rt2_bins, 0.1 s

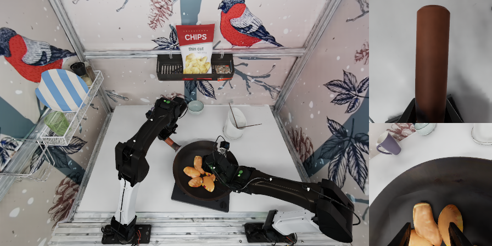R 276 -62 144, 75 23 -61, -8 -90 -44, 47. L 390 162 182, 19 29 -94, 80 -60 -2, 31. Camera -119 51 884, 64 0 -77, -1 -100 -1

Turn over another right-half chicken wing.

0 125 127 128 106 137 140 120 128 128 128 128 128 128 185
